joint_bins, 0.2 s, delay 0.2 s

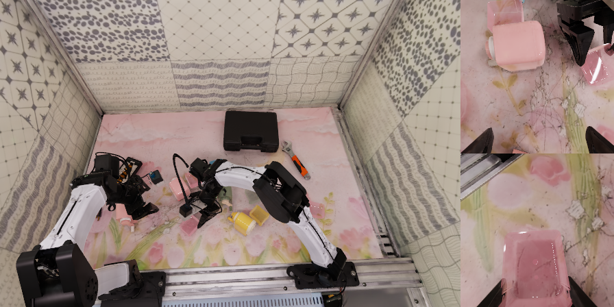R joints 50 134 97 -49 -45 -82, 197 118 24, -52 49 -70, 71 70 -3, 54. L joints 6 74 50 -55 26 68, 243 256 118, 21 -44 -87, -90 -44 1, 84. Camera -100 9 906, 55 -3 -84, -5 -100 0

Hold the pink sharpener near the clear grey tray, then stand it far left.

125 119 132 115 128 129 95 128 128 128 128 128 128 228
